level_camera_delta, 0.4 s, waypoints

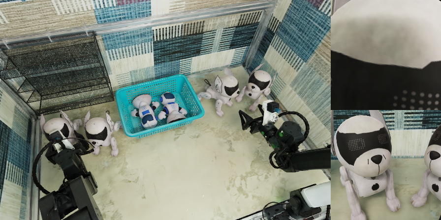R 357 686 477, -35 9 93, 94 6 35, 92. L -389 716 354, -57 18 80, 81 -2 58, 91. Camera 823, 0 82 57, 100 -1 0

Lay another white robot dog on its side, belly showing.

R500500500500500500500 L492506504500499499501
